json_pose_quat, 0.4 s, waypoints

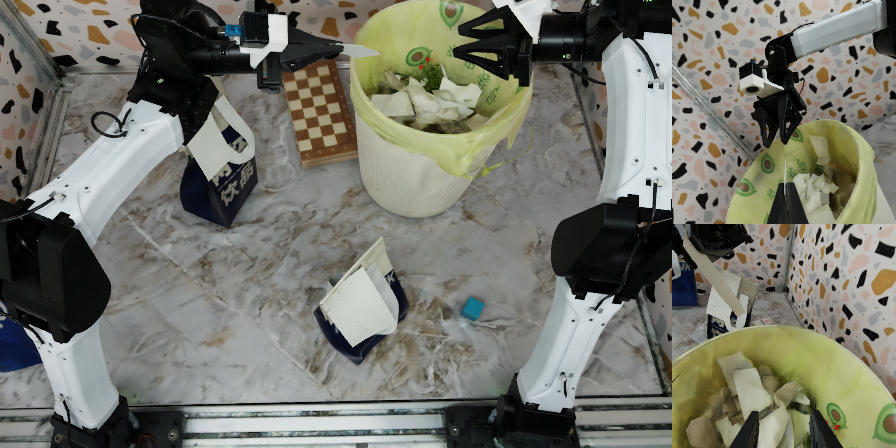R 473 -219 351, 31 90 -32, 95 -28 14, 34. L 423 -40 395, -6 -100 7, -84 1 -54, 1. Camera -21 -40 843, 42 0 -91, -2 -100 -1
{"right": {"position": [0.473, -0.219, 0.351], "rotation": [0.302, -0.625, -0.517, -0.501], "gripper": 0.034}, "left": {"position": [0.423, -0.040, 0.395], "rotation": [0.369, 0.309, -0.606, 0.634], "gripper": 0.001}}

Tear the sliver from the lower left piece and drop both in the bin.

{"right": {"position": [0.445, -0.157, 0.376], "rotation": [0.245, -0.525, -0.627, -0.521]}, "left": {"gripper": 0.000}}
